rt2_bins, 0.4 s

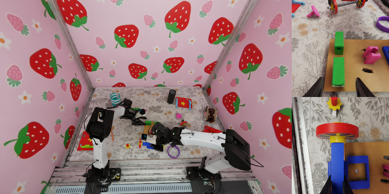R 151 13 78, 10 49 -87, 99 -15 3, 16. L 335 55 63, -11 -86 -51, -99 12 1, 49. Camera -132 66 863, 67 -2 -74, -2 -100 1

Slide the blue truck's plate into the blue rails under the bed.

0 126 128 122 128 129 129 255 128 128 128 128 128 128 129
